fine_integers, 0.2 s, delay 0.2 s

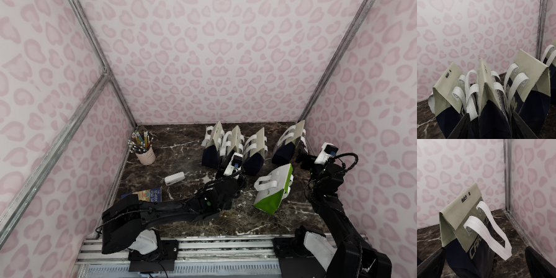R 339 -394 237, 98 -19 -8, -20 -97 -14, 89. L 272 -33 279, 95 -30 -8, -31 -94 -14, 46. Camera -103 70 877, 63 0 -77, -2 -100 -1
33891,-39405,23700,22535,-3733,21035,8920,27164,-3264,27858,21774,-4942,20523,4582

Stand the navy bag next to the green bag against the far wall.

33893,-39403,23715,22533,-3731,21038,8920,31379,1625,27829,21293,-4344,20782,4448
